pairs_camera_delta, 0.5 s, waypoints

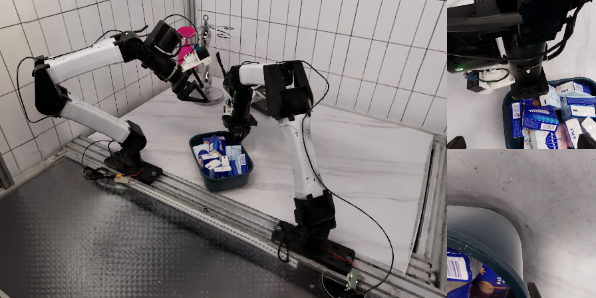R 44 -24 1153, -11 83 55, 94 -10 32, 6. L -66 -172 1033, 75 45 49, 16 59 -79, 90. Camera 718, 1 -80 -59

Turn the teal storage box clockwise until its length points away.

R: position x=+76 y=-14 z=-2 rotation rx=+0.1 ry=+24.1 rz=+16.9 grip=-6 | L: position x=+0 y=+0 z=+0
